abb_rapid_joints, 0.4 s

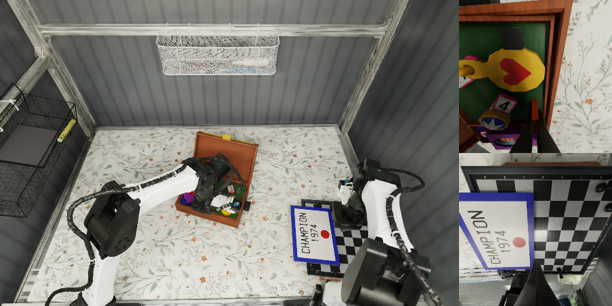R joints -24 79 63 -74 0 -16, 204 -390 128, -1 0 -100, -12 -99 0, 0. L joints -43 120 95 -58 -5 65, 320 21 60, 14 -2 -99, -94 31 -13, 8. Camera -122 -49 882, 63 -1 -77, -2 -100 0
T_ROB_R: MoveAbsJ [-23.6,79.5,63.0,-73.9,0.3,-16.0], vmax, fine, tool0;
T_ROB_R: g_MoveTo 0.0;
T_ROB_L: MoveAbsJ [-43.1,119.8,94.9,-58.4,-4.7,64.8], vmax, fine, tool0;
T_ROB_L: g_MoveTo 7.8;

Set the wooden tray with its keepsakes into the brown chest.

T_ROB_L: MoveAbsJ [-42.2,122.7,100.4,-65.4,-1.9,66.0], vmax, fine, tool0;
T_ROB_L: g_MoveTo 0.0;
